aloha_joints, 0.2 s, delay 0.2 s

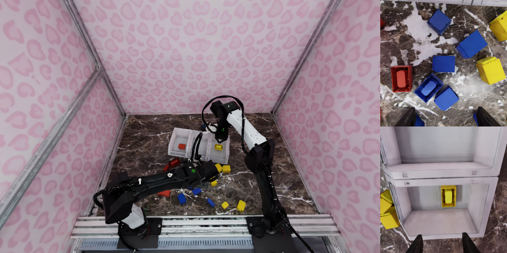R joints 26 135 141 -93 1 -54, 413 -108 138, 3 2 -100, 98 -19 3, 43. L joints -65 90 66 -52 -17 -55, 184 33 103, 35 -8 -93, -13 -99 4, 66. Camera -116 58 889, 64 1 -77, -1 -100 -1
[-1.129, 1.563, 1.147, -0.906, -0.289, -0.952, 0.73, 0.455, 2.357, 2.463, -1.620, 0.012, -0.937, 0.48]

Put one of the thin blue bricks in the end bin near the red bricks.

[-1.247, 1.763, 1.290, -1.121, -0.261, -1.774, 0.73, 0.453, 2.358, 2.456, -1.638, 0.012, -0.938, 0.49]
